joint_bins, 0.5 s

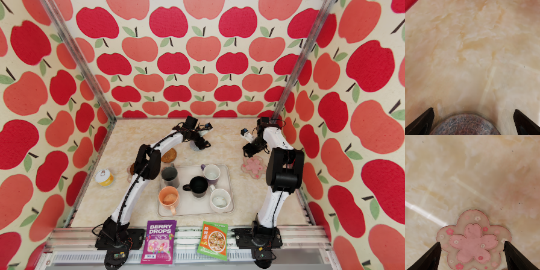R joints -8 111 88 -58 -9 -39, 402 -330 78, 17 13 -98, 54 -84 -2, 77. L joints -30 153 134 -32 26 28, 525 -85 31, 27 -66 -70, -92 -39 1, 92. Camera -126 -50 868, 64 -1 -77, -1 -100 1

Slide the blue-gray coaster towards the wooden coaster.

128 128 128 128 128 128 214 129 127 112 143 128 129 255
